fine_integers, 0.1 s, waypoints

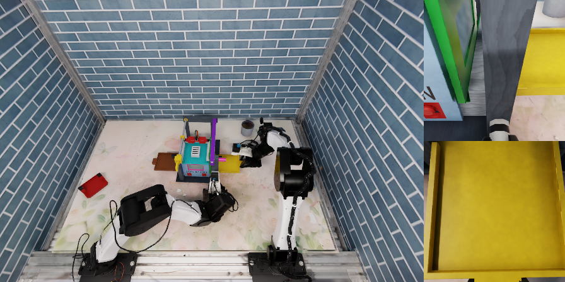R 405 -217 55, 2 57 -82, 100 -5 -1, 30. L 318 -93 35, 94 -7 -32, -6 -100 3, 14. Camera -120 -86 875, 63 1 -78, 0 -100 -2
40511,-21712,5470,-19230,-18275,-6010,2954,31769,-9285,3518,25069,-457,17877,1393

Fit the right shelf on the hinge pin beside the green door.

40426,-21766,5409,-19306,-18200,-5952,4406,31881,-9328,3608,25105,-387,17893,2812
